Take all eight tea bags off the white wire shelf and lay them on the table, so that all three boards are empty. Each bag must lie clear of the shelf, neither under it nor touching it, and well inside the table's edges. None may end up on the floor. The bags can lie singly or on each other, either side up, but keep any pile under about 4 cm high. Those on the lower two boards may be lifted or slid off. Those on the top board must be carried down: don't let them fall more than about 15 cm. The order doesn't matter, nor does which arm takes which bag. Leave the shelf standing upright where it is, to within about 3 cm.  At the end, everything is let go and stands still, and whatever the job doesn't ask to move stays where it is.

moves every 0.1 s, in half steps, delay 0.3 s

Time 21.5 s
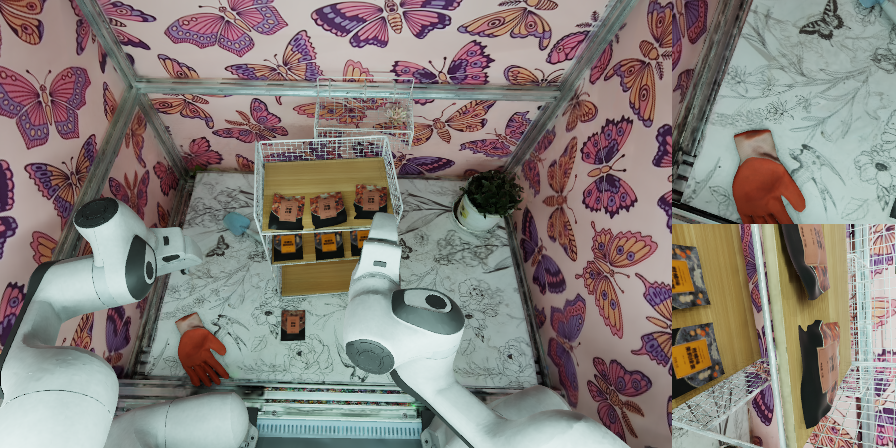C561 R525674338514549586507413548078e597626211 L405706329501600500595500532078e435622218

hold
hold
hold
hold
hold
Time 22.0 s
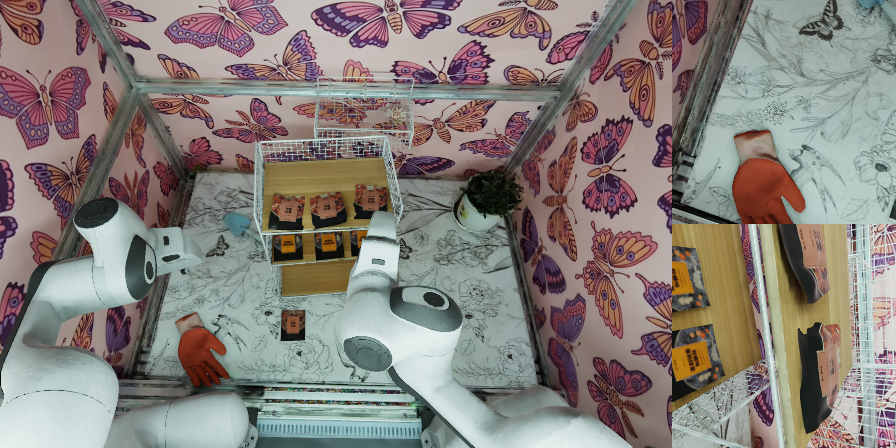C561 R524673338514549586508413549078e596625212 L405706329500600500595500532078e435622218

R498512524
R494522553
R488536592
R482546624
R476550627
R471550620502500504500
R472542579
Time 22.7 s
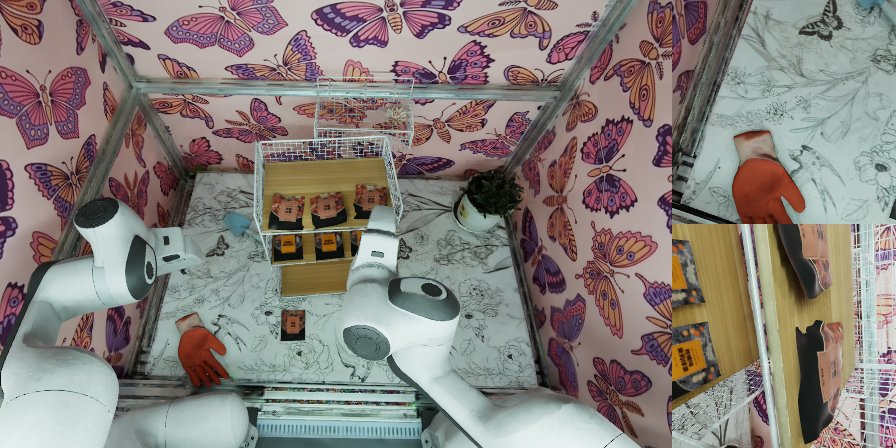C561 R525675344515550585507413549078e593623216 L405706330500600500595500532078e435622218

R475534542503496505500
R481530507505494504500
R488528487506494502500
R493540478506494502500
R496550473506496502500
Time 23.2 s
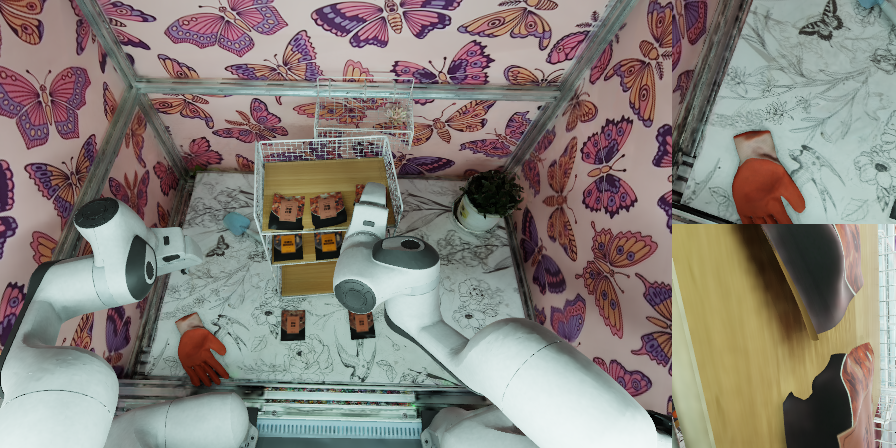C561 R523684361517552584509415551078e582616234 L405706330500600500595500532078e435622218

R500500500500500500500
R500500500
R502494504
R502496501
hold
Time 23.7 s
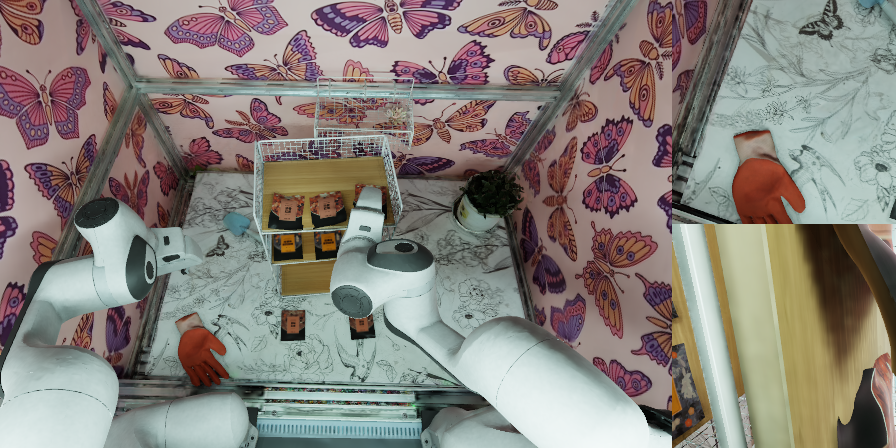C561 R521686360516551584509414551078e581616235 L405706330501600500595500532078e435622218

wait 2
R504506495503498500500
R506512492504496501500
R505512491504496501500
R505512491504496501500
R505512491504496501500
R505512491504496501500
R505512491504496501500
R505512491
R505512491
R505512491
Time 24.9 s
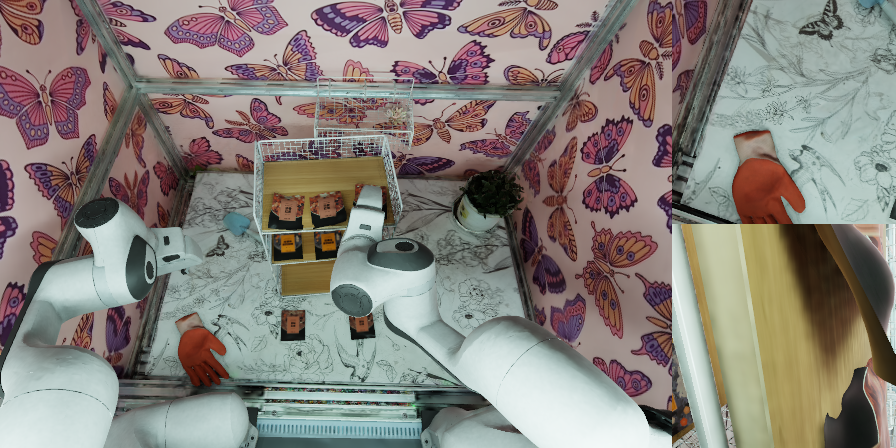C561 R522685360517551584509414550078e581616235 L405706330501600500595500532078e435622218

R503498490489496504500
R503484490474496506500
R501480490461496509500
R499472492458496509500
R495478493464496509500
R494486495469496505500
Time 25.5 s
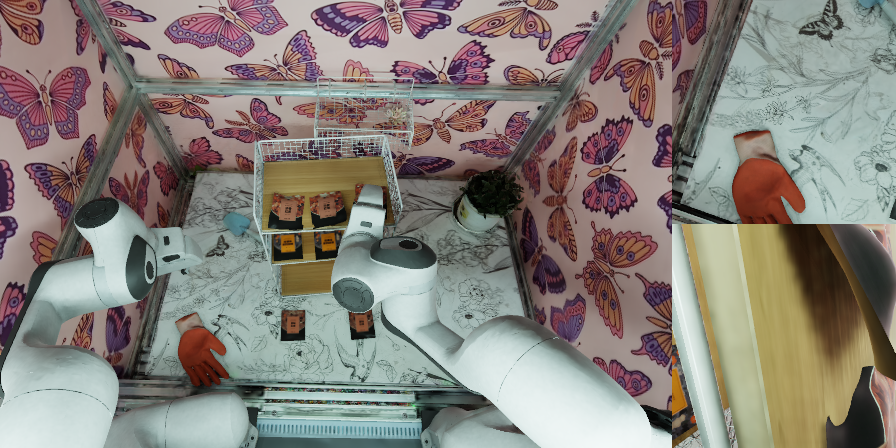C561 R522686360516557580510418557078e582616235 L405706330501600500595500532078e435622218

R494498492480498504500
R492508491489498501500
R492518488494500500500
R495524485
R495520485
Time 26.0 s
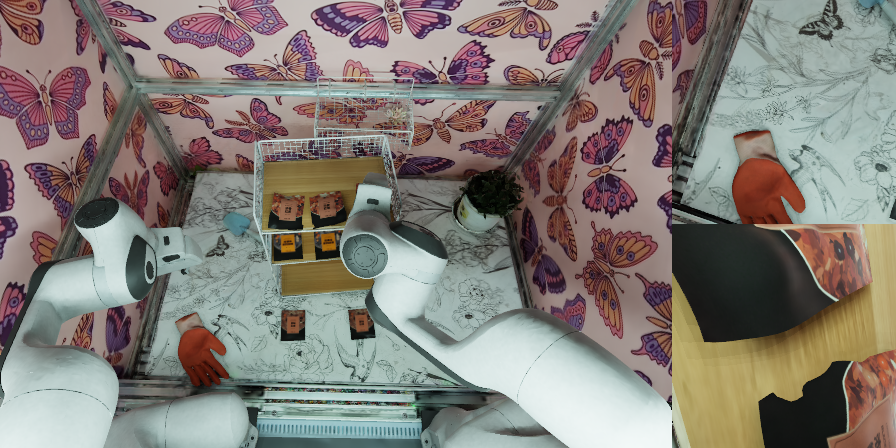C561 R522683360512573568512431572078e585616236 L405706330501600500595500532078e435622218

R496514486
R496510486
R496510486
R496510486
R496510486
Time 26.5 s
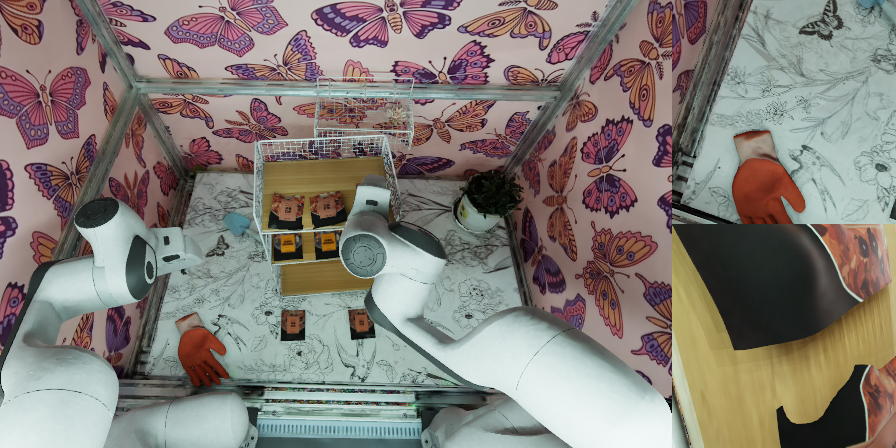C561 R522685359512574567512432573078e585615237 L405706330501600500595500532078e435622218

R496510486
R499510489
R501510490
R504508493
R505508494
R505508494
R506508484
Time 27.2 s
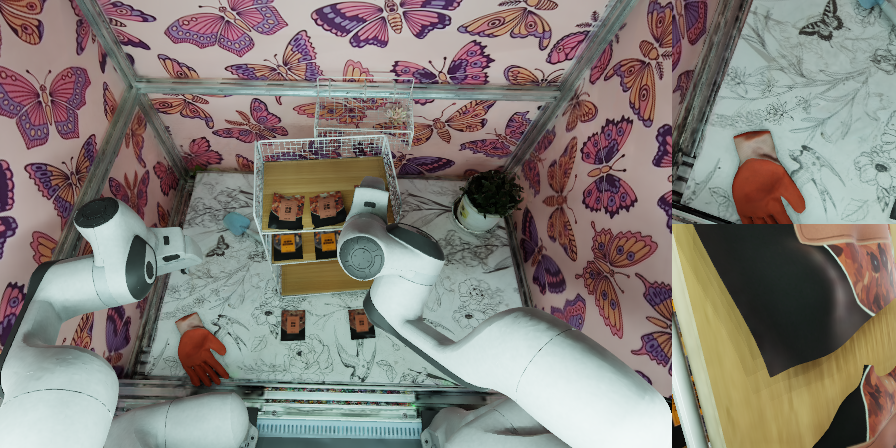C561 R521685358512574566512432573078e586615237 L405706330500600500595500532078e435622218

R507510477
R508510462
R510508448
R512508439
R513510435
R515510442
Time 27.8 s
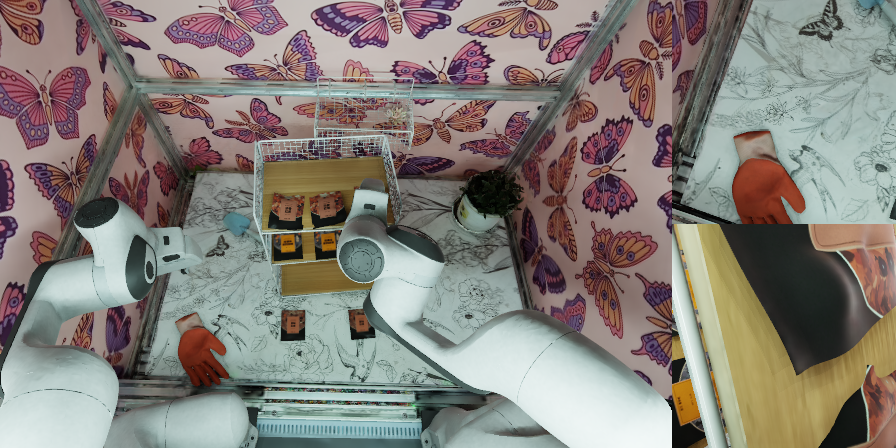C561 R521685357511574567512432573078e586616236 L405706330500600500595500532078e435622218

R515510452
R513510466
R509510477
R509510484
R508510488
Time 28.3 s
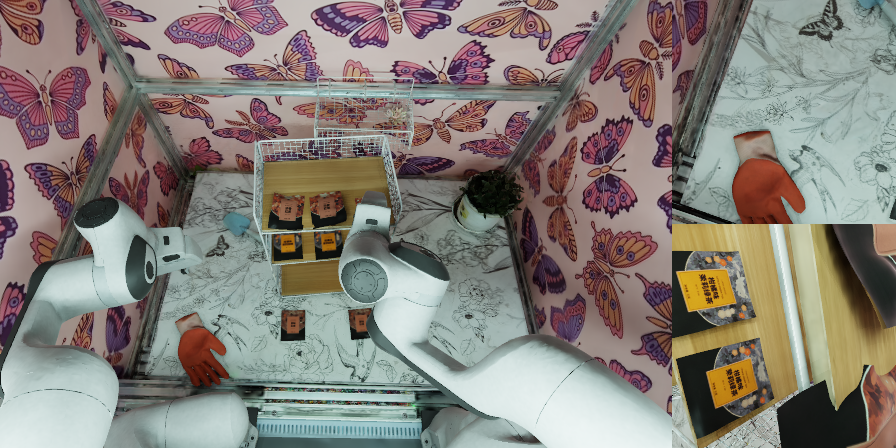C561 R521685349511574567512432573078e590617230 L405706330500600500595500532078e435622218

R508510488
R506510490
R506510490
R506510490
R504494498507502498500
R502476507517502496500
R503480515543502492500
R505484522567500486500
R512470513556500490460
R518456500535498493460
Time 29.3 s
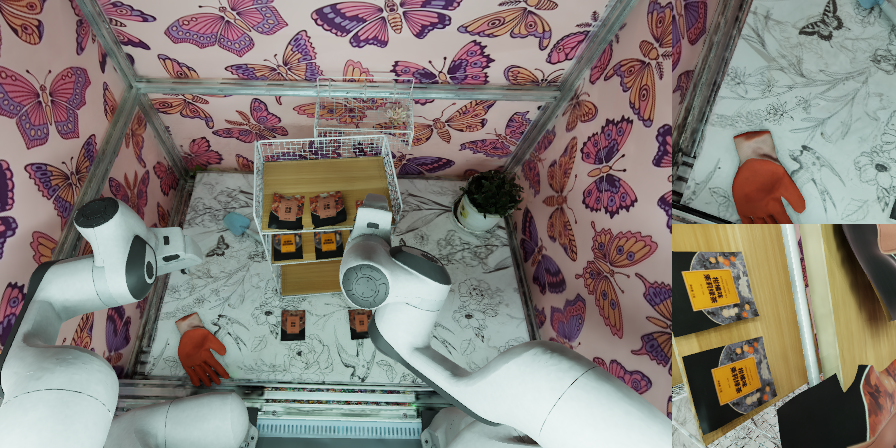C561 R522684348512572569512430570078e591618228 L405706330500600500595500532078e435622218

R518446497517496496460
R514458493511496496460
R511468499507496495479
R510476503501496496488
R508462512498498496492
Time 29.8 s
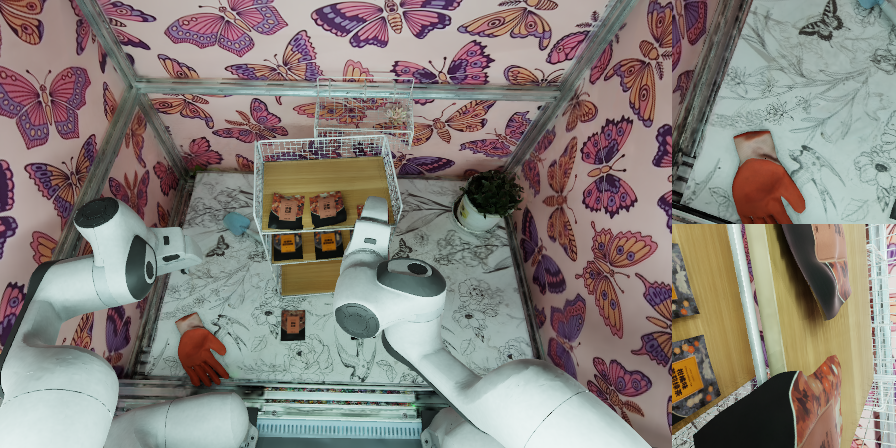C561 R522679350515552584511414550017e586619222 L405706330500600500595500532078e435622218

R507436519498498496493
R506438518498498499494
R504450514500498497495
R501464508
R499472504
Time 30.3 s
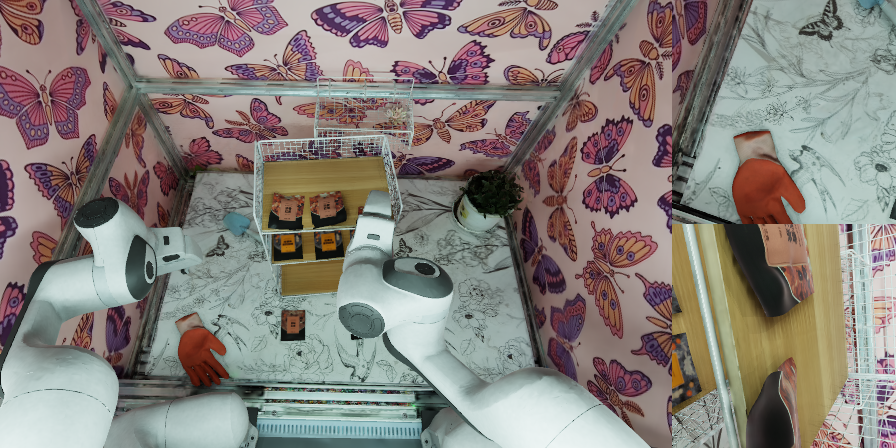C561 R523673350515550585509414549005e588620220 L405706330501600500595500532078e435622218

R499472504
R500472506
R500474506
R502480504
R502488501
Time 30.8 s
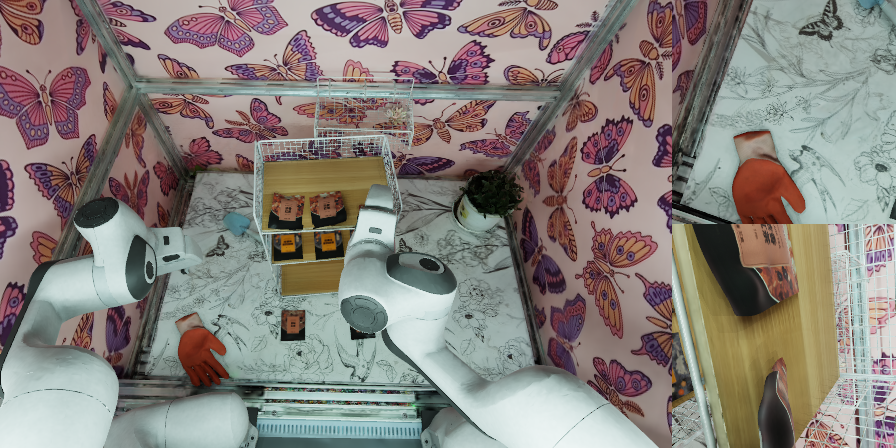C561 R523671351514551585509414550005e588620220 L405706330500600500595500532078e435622218

R503496500
hold
hold
hold
hold
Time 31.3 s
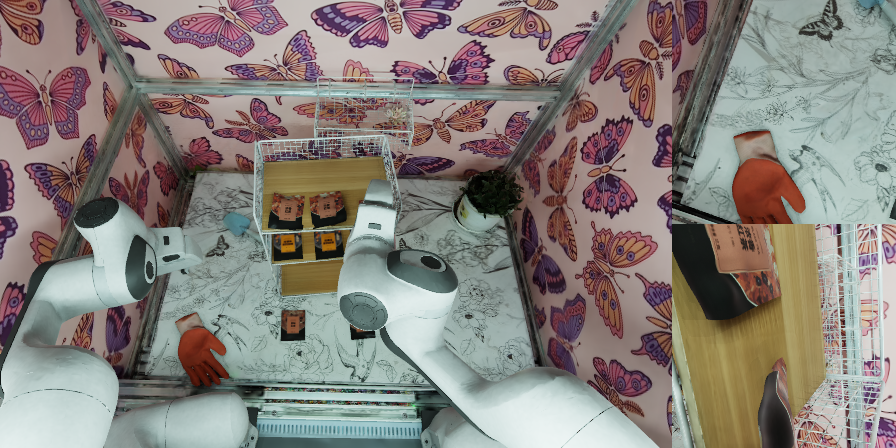C561 R523667351515550585508413549005e589620219 L405706330501600500595500532078e435622218

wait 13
R501498462496500502496
R505498423493500502496
R508506373490500502496
R511514333489498501496
R501558341486498501496
R495600364483498501496
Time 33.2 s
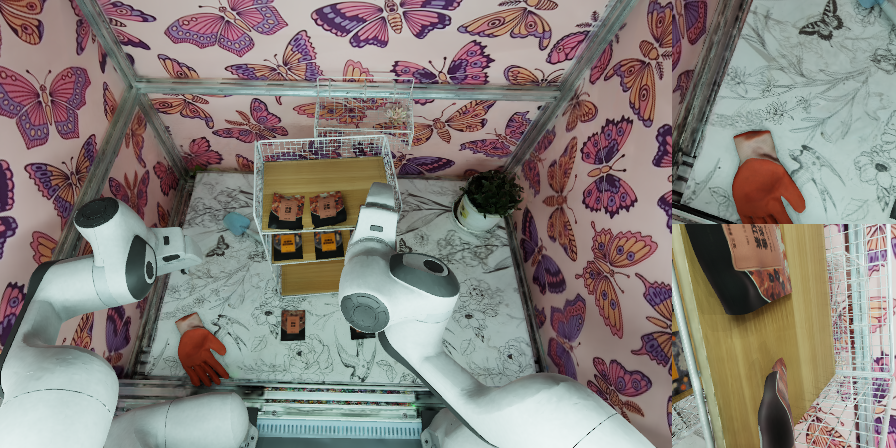C561 R524668348515554583509416553005e591622217 L405706330501600500595500532078e435622218

R484644410482498503496
R473672448479502503496
R462684470479502503496
R449690480476502506496
R442692485475500505496
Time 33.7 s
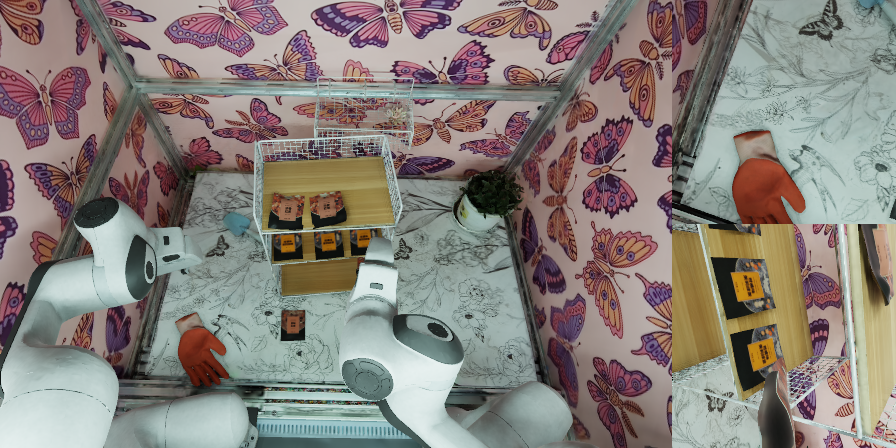C561 R523682323513562577509421561005e603629208 L405706330501600500595500532078e435622218

R438692489476500503496
R438694489476500503496
R435696487475498505496
R432698487475498505496
R425696489474498506496
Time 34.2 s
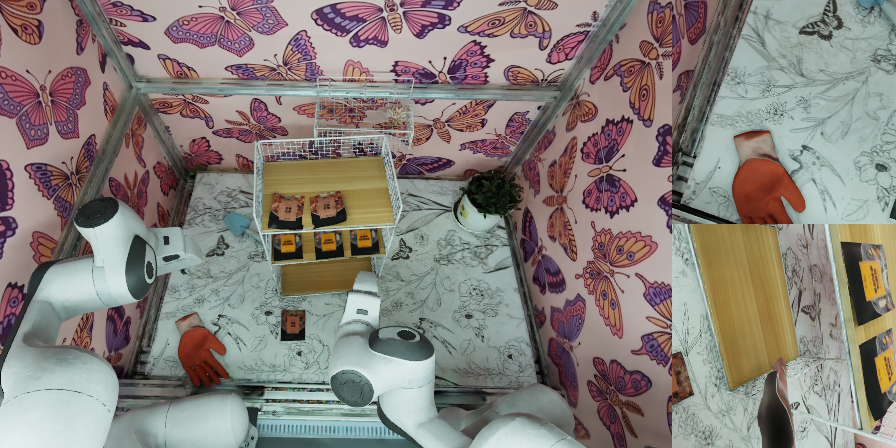C561 R518718317513572568512430571005e588621222 L405706330501600500595500532078e435622218

R427688493475500508496
R432684497477500509496
R442660503482502509496
R449638507488500508496
R458594509492500506496
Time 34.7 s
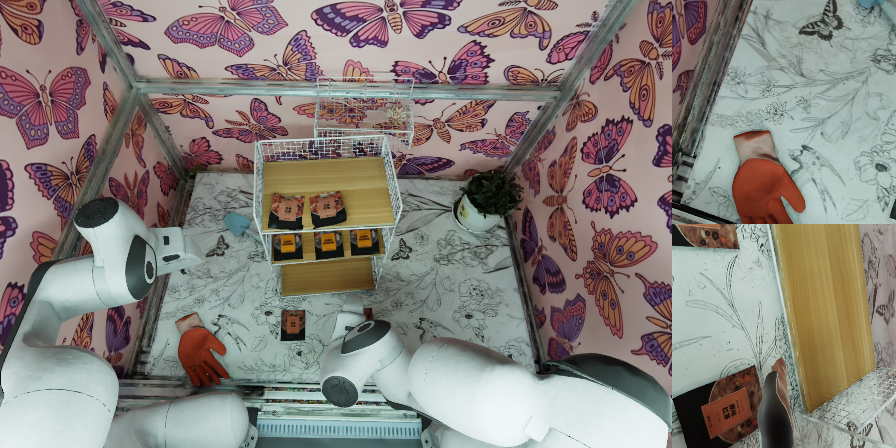C561 R514747313512578562511437577005e569616249 L405706330501600500595500532078e435622218

R466556513498500506496
R468528512
R471510512505498507496
R474506512506496505496
R475506511506496505496
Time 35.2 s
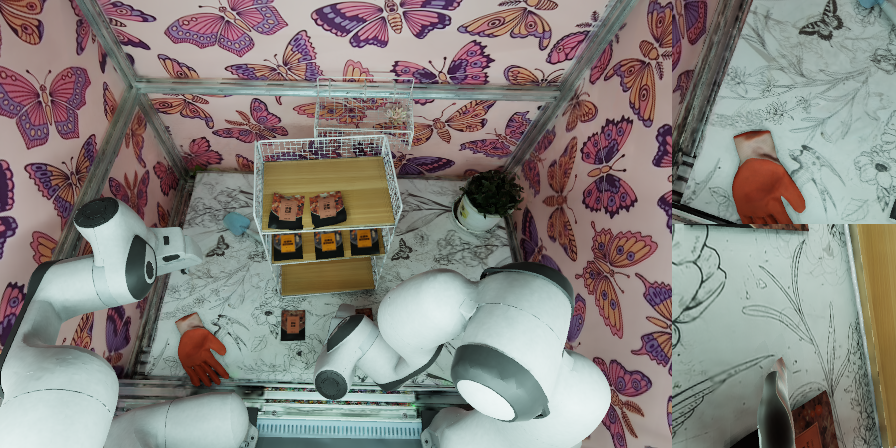C561 R510767313513583554513444582005e561624280 L405706330501600500595500532078e435622218

R479508509505496504496
R486510504
R492512501
R497510500
R500506500
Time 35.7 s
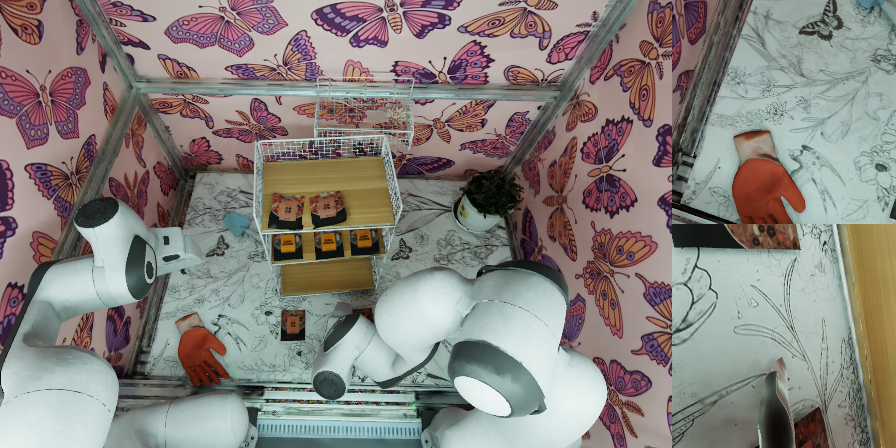C561 R507766314510582557513442580005e560624281 L405706330501600500595500532078e435622218

hold
hold
R502494501
R502494501
R502494501
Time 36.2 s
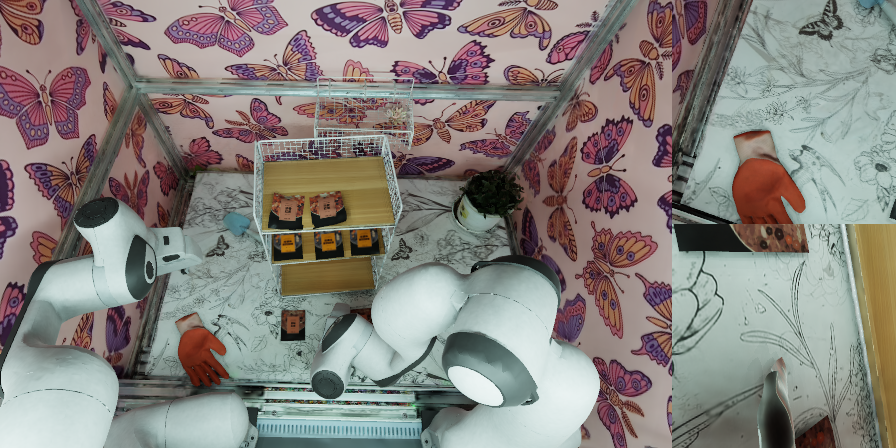C561 R507768314510582556513443581005e559626284 L405706330501600500595500532078e435622218

R502494501
R502494501
R502494501
R502494501
R502494501
R502494501
R503496500
R501496498
hold
R503500497
R502498494500500500540
R504498493500500500540
R499466473500500500540
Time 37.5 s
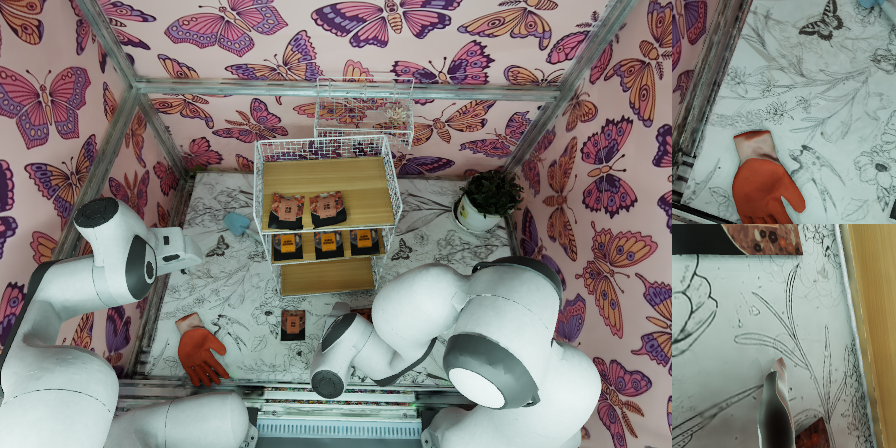C561 R506768315510582557513442581005e559625283 L405706330501600500595500532078e435622218

R496432455500500500540
R495384459506498500530
R498342477514496499519
R507314514523492498500
R513302537530490499500
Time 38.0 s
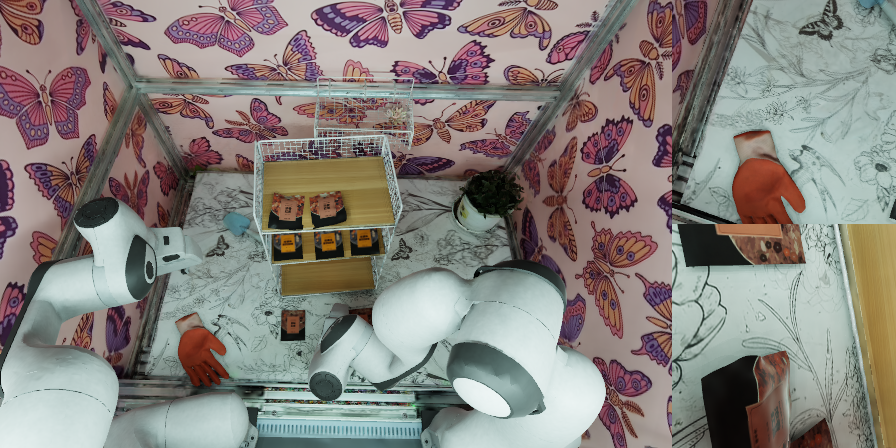C561 R505764312510583556514444581067e561623277 L405706330501600500595500532078e435622218

R515302550533490499500
R514308551531492500500
R513316550528492501500
R508324549523492501500
R507330551521492500500
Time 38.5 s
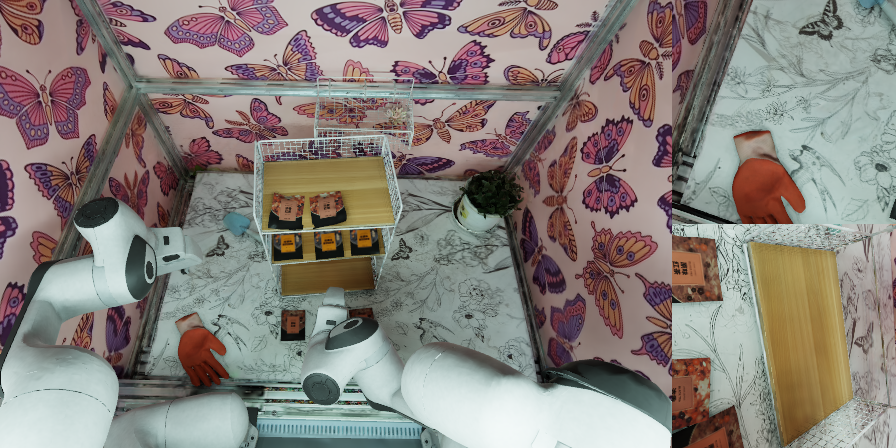C561 R503732317508574567508432573076e571616242 L405706330501600500595500532078e435622218

R503330552521492500500
R496330554521492500500
R495330556520492498500
R494354547517494499500
R493376542513496498500
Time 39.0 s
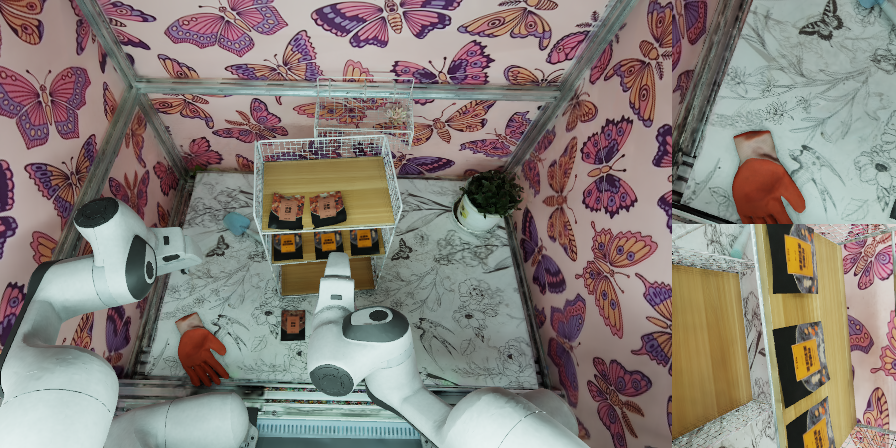C561 R504698328503559581503419559076e584619221 L405706330501600500595500532078e435622218

R495426527506498500500
R496464515
R496492507
R499502504
R497504503
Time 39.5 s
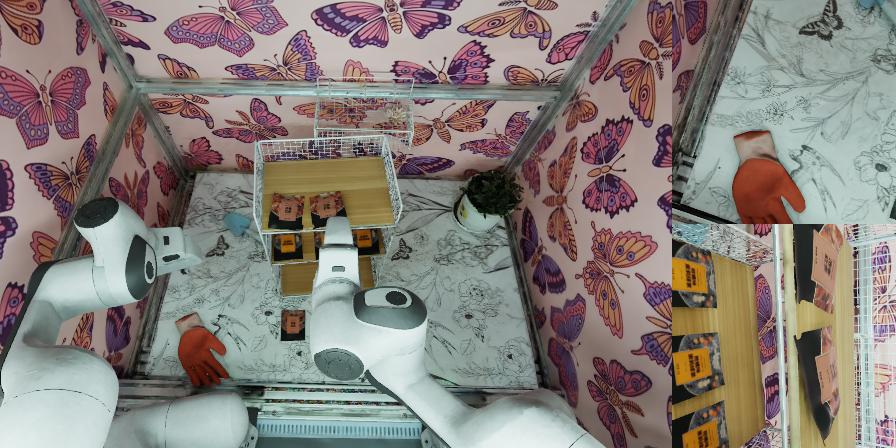C561 R504673336499548587500413548076e588622216 L405706330501600500595500532078e435622218

R497504503
R497504503
R497502503
R496502502
R495504503
R493504502
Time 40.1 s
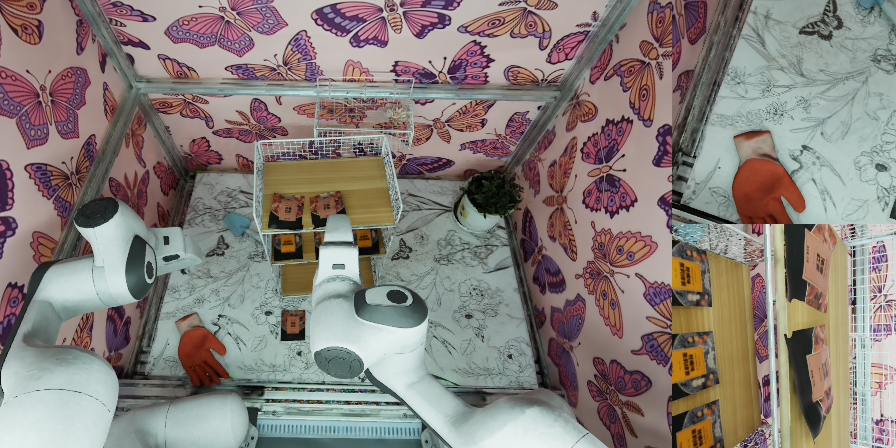C561 R504673337500549587500413549076e588622216 L405706330501600500595500532078e435622218

R495504503
R496502502
hold
hold
hold
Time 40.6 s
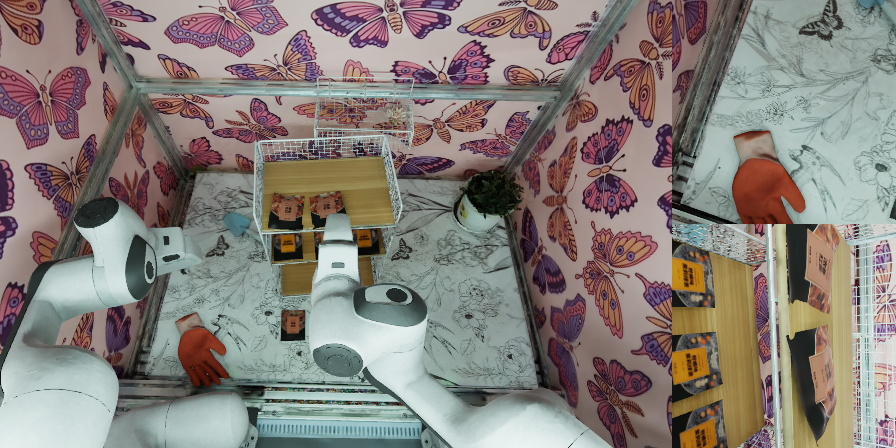C561 R503673337500550587500413550076e588621217 L405706330501600500595500532078e435622218

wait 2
R495508525
R488518551
R480532588
R469542620
R463546624
R458546617
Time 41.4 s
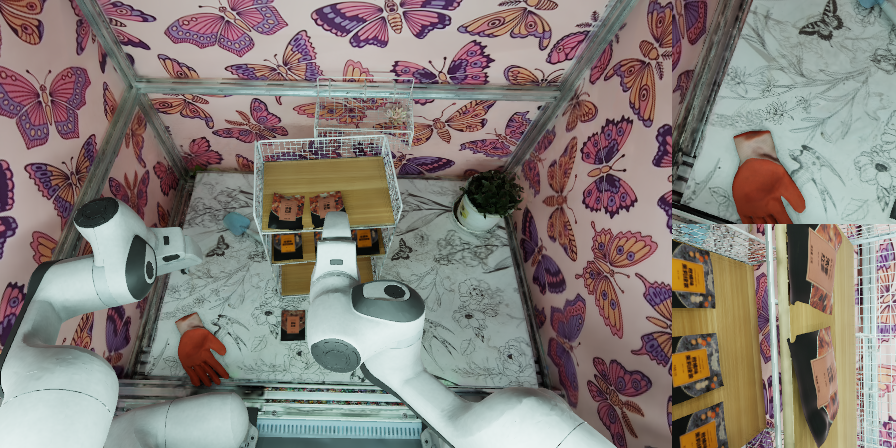C561 R503674339501551586500414551076e586620221 L405706330501600500595500532078e435622218

R464540577
R472534539503494503500
R481530507505494504500
R489528488507494504500
R494526482507496504500
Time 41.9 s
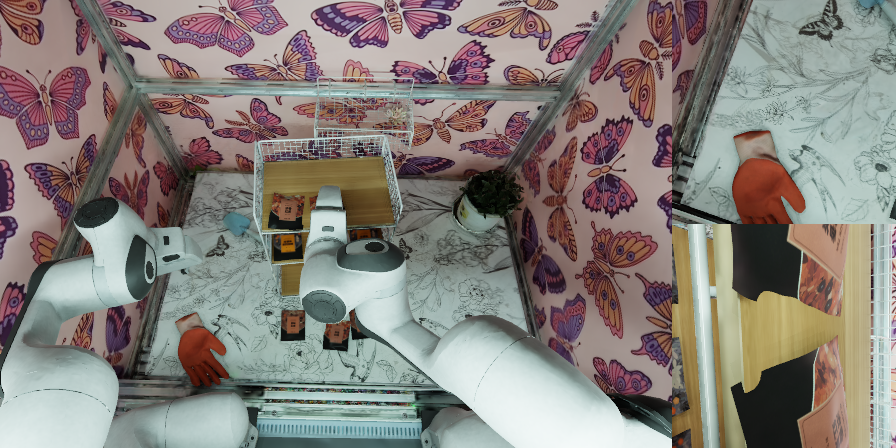C561 R500681357503552585500415552076e577616238 L405706330501600500595500532078e435622218

R501532480507496504500
R505528478506498502500
R509522477
R510516469
R514516459
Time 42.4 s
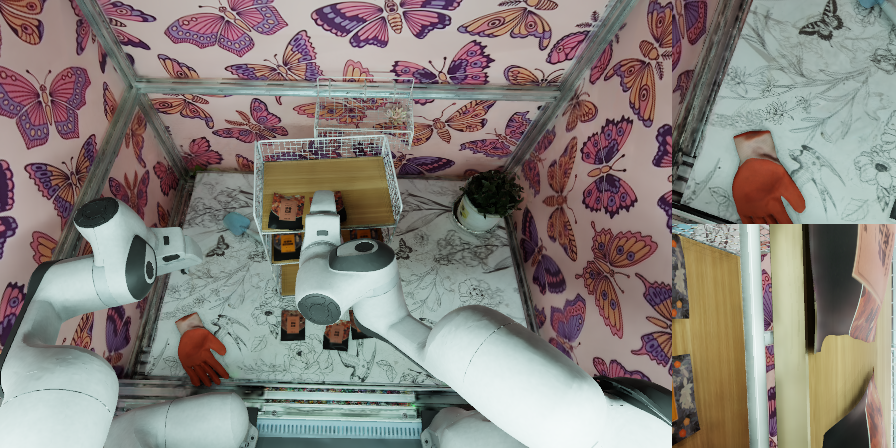C561 R497686357501552586500414552076e575615241 L405706330501600500595500532078e435622218

R516516450
R517516443
R518516445
R517516449
R519516459
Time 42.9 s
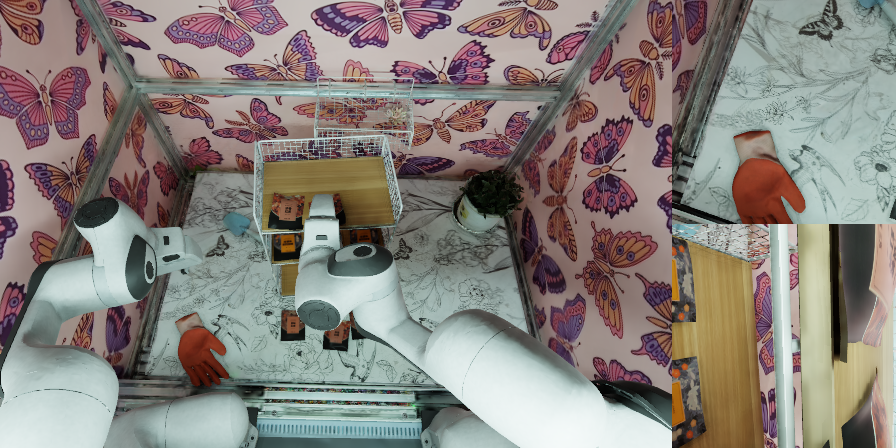C561 R497686355500551586499414551076e575615240 L405706330501600500595500532078e435622218

R519518466
R518518473
R516518475
R515516476
R515516476
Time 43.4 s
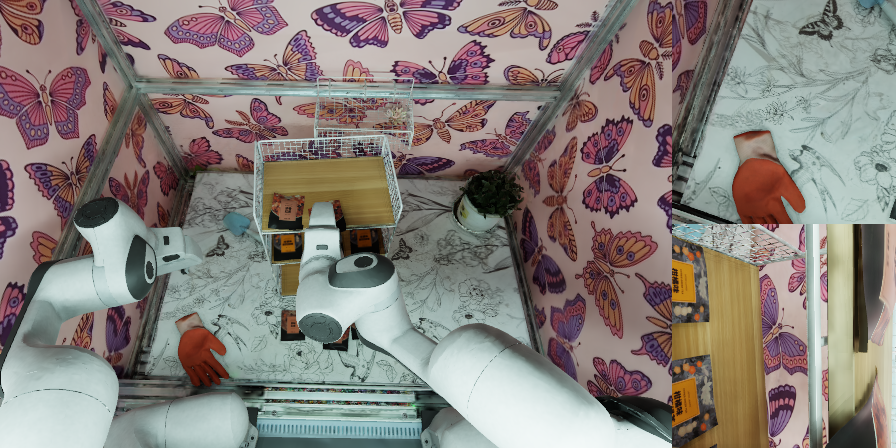C561 R497686351500550587498413550076e576616236 L405706330501600500595500532078e435622218

R515514479
R514514483
R510514488
R509514492
R507514495
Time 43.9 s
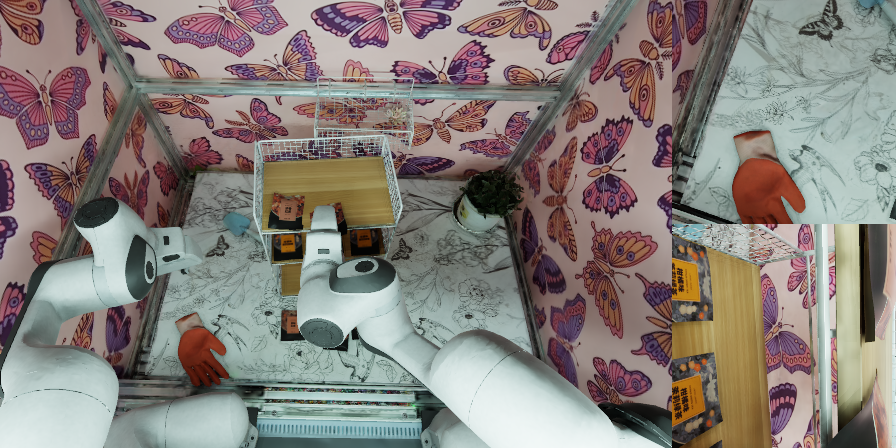C561 R498686349500549587499413549076e577616235 L405706330501600500595500532078e435622218

R505514497
R503492500
R502470501
R503450500498498499460
R504434498500498497460
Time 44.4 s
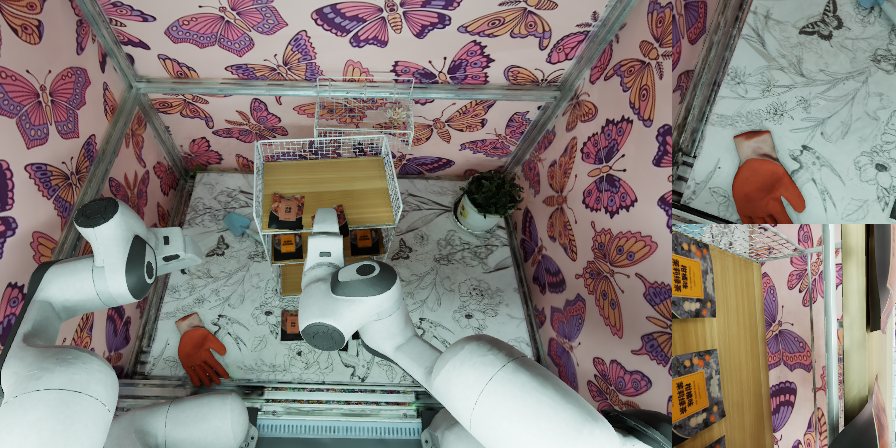C561 R498686348500549587500413549076e577616233 L405706330501600500595500532078e435622218

R503440500501496498460
R501458498501496498460
R499466504500496497480
R498478509496498499490
R497466516494498498494
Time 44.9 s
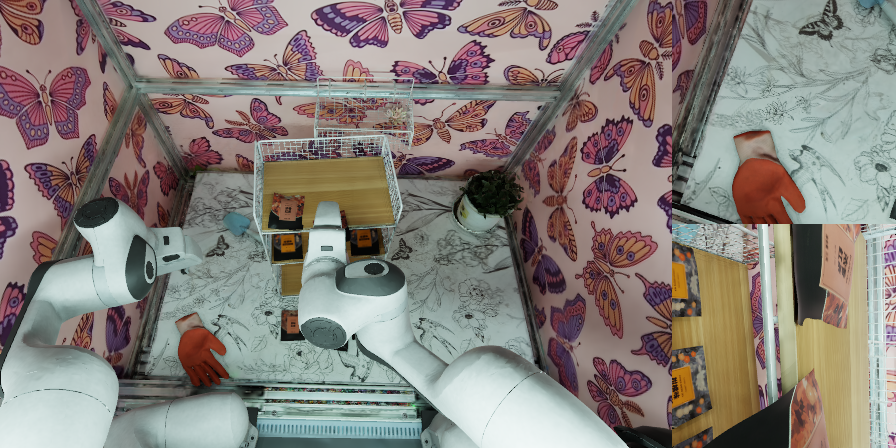C561 R499678347501549587501413549015e579617229 L405706330501600500595500532078e435622218

R496438523496498499494
R495440522497498497495
R494452519
R494466513
R494474510
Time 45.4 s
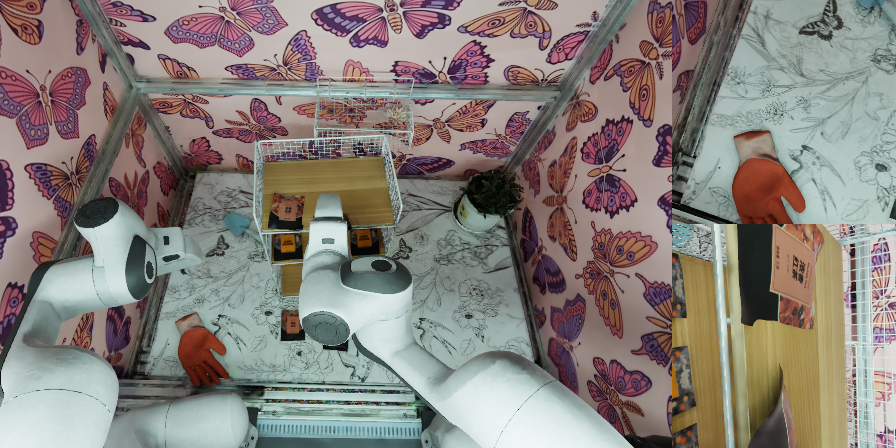C561 R499672348500550586501414550005e581617227 L405706330501600500595500532078e435622218

R495476512
R495476512
R495478512
R495484509
R495494506
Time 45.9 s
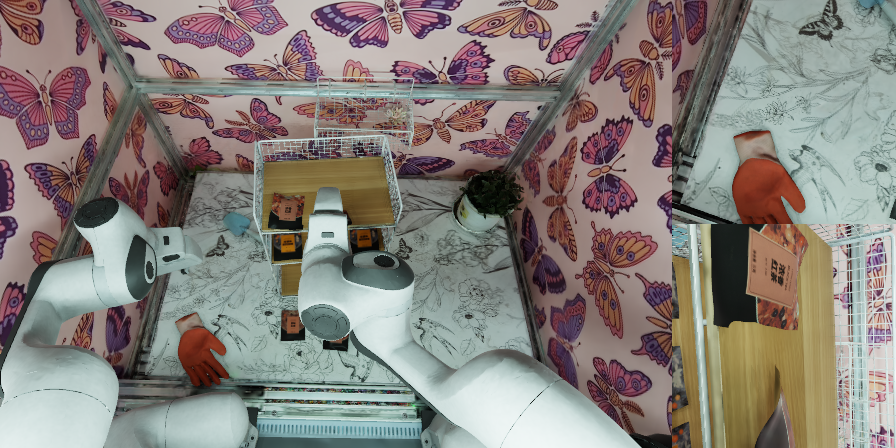C561 R499669349500551586501414551005e581617228 L405706330501600500595500532078e435622218

R496502505
R496506502
R497508503
R497506503
R497504503
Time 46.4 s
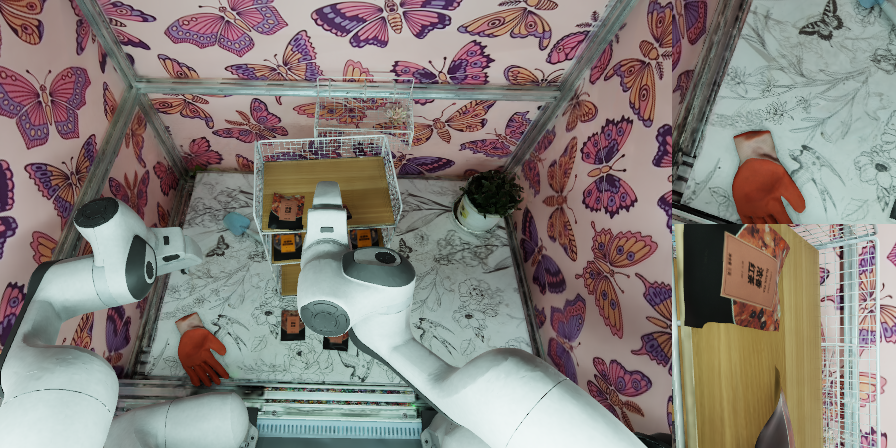C561 R499666350500550587500413550004e582617228 L405706330501600500595500532078e435622218

hold
hold
hold
hold
hold
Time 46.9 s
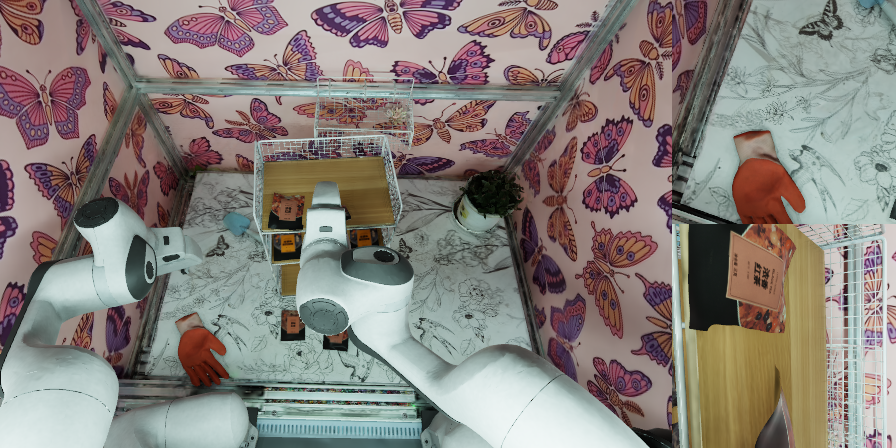C561 R499667350500550586499414550004e582617228 L405706330501600500595500532078e435622218

R524498465
R548498431497500500496
R578502383494502500496
R608506342493502499496
R596550340492504501496
R576596352489504501496
R537648395486504501496
R503682434482506500496
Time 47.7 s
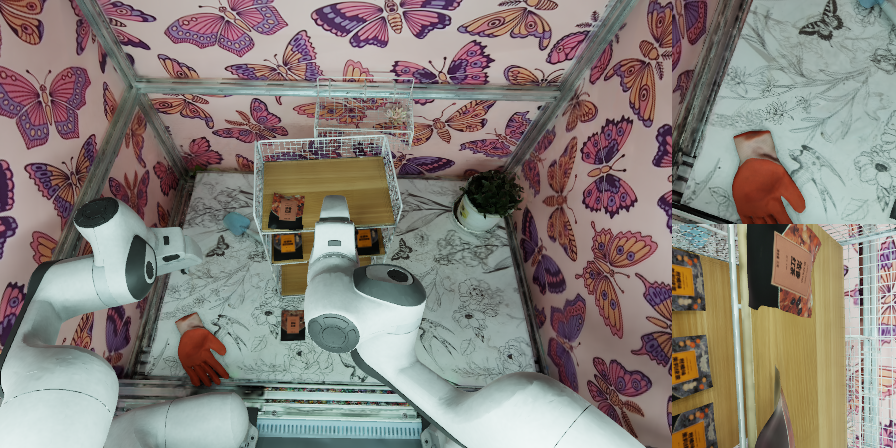C561 R504668338500556583500417556004e589620222 L405706330501600500595500532078e435622218

R474698462480506502496
R454702477476506503496
R445704487475506502496
R443704493475506502496
R440704494475504502496
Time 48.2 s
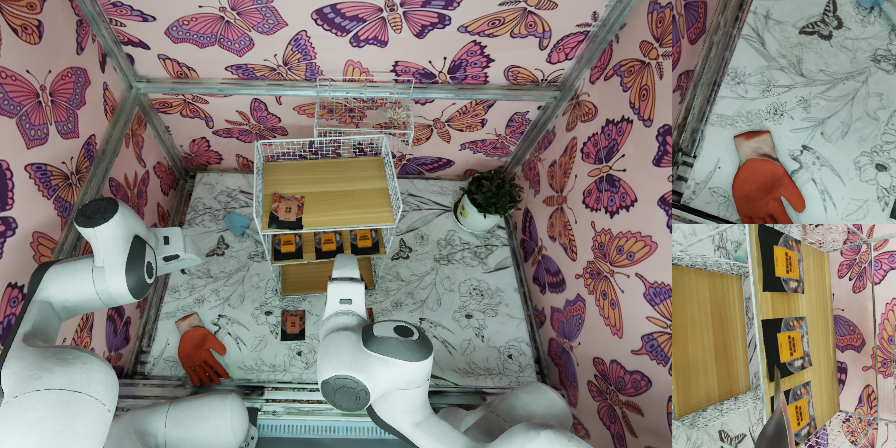C561 R507693320502564577501423564004e595623216 L405706330501600500595500532078e435622218

R433700493473504504496
R428700492472504505496
R427702490471504507496
R439696495474504506496
R447694497478504505496
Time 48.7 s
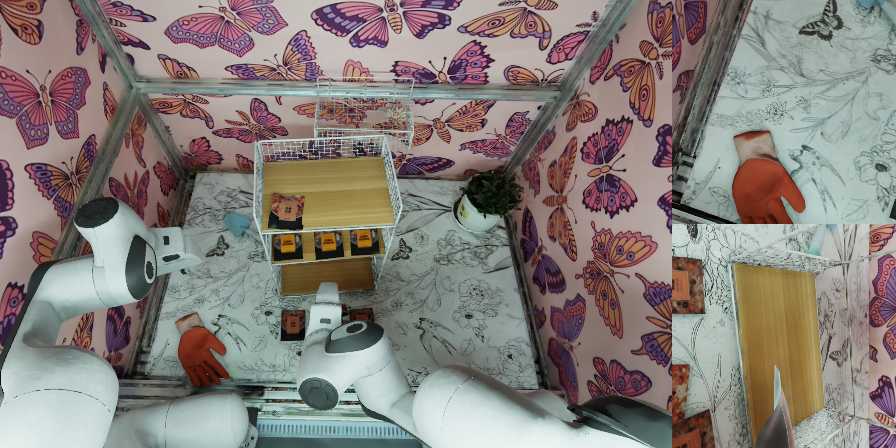C561 R499729316505573568502432573004e573617239 L405706330501600500595500532078e435622218

R463668500485504505496
R476640503490504505496e447594665
R482588503496502505496e467566601
R485544503
R488510505503498505496
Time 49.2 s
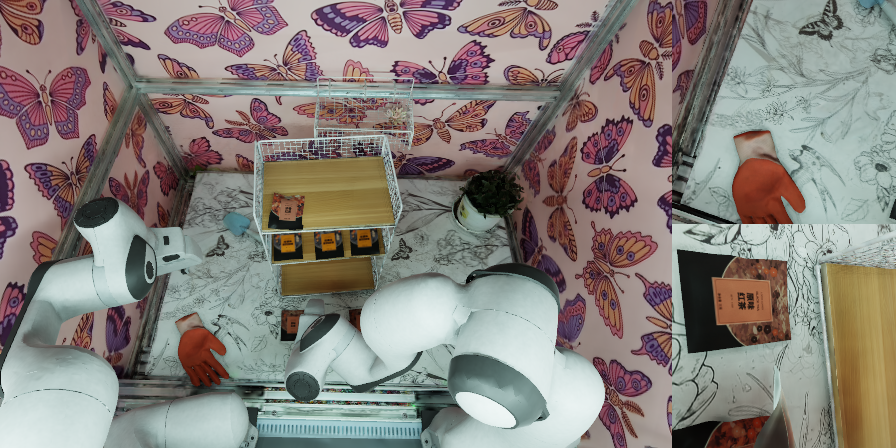C561 R491761314506581558504442581004e558625280 L405706330501600500595500532078e435622218

R492492506505498507496
R495492503505496507496
R497492500505496507496
R500494500503498505496
R501494498
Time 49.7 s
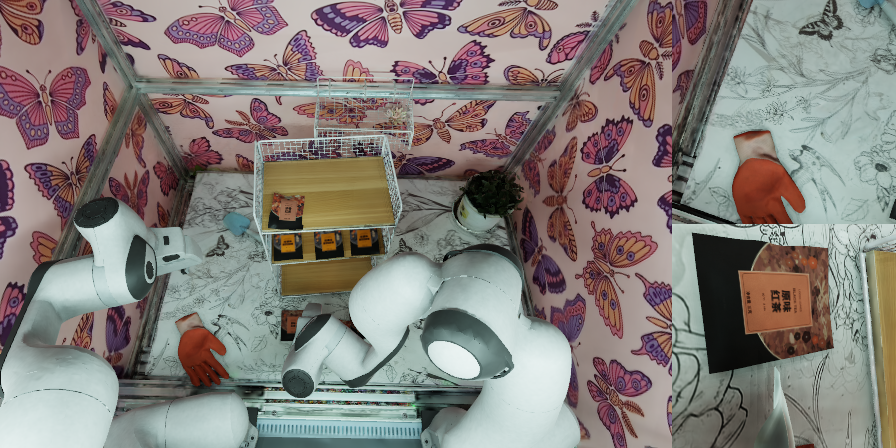C561 R489770314507583556505444583004e554633292 L405706330501600500595500532078e435622218

R503496497
R505496497
R505496497
R507496498
R507496498
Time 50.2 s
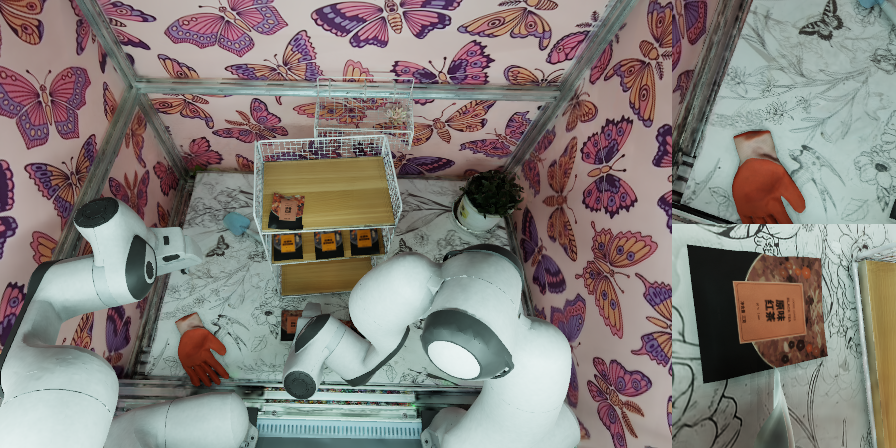C561 R488770315505582557506442582004e554633292 L405706330501600500595500532078e435622218

R506496500
R504496501
hold
hold
hold
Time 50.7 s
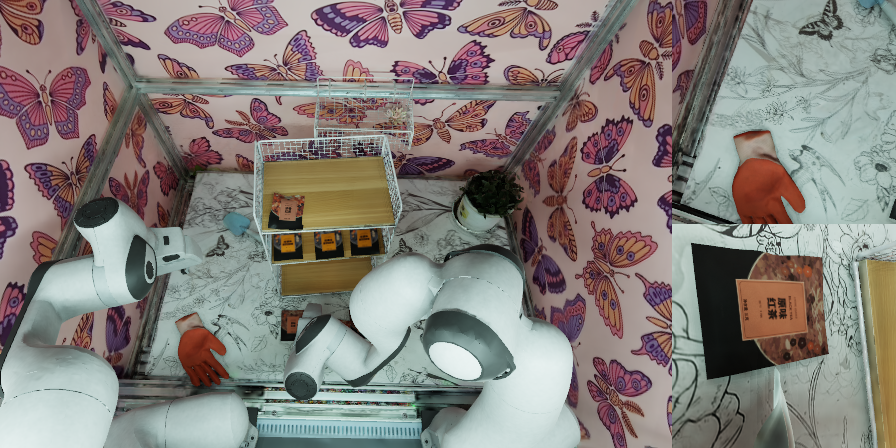C561 R489770314505582557506442582004e554632292 L405706330501600500595499532078e435622218

hold
hold
R498500499500500500540
R500498497500500500540
R497466476500500500540
